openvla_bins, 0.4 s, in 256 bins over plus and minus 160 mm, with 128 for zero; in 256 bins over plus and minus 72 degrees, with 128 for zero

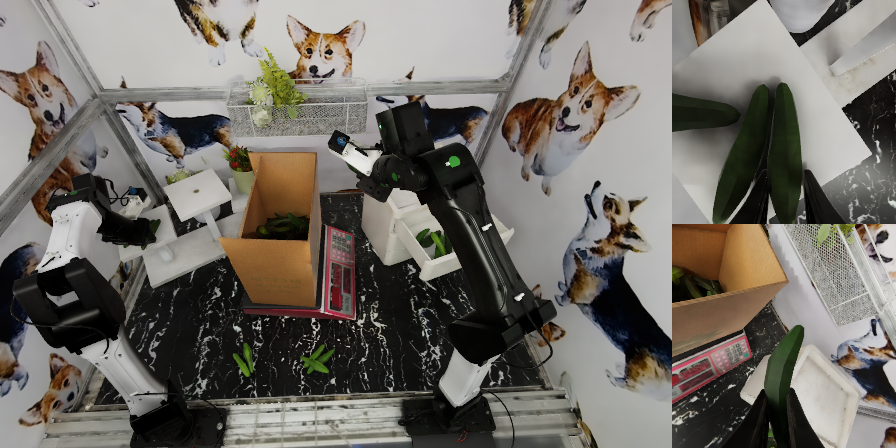R 61 -110 658, -33 -15 93, 47 -88 3, 15. L -520 40 856, 4 30 95, 100 4 -6, 29. Camera 854, -1 -65 -76

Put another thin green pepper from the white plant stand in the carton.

48 122 114 128 103 149 32 127 128 128 129 128 128 50
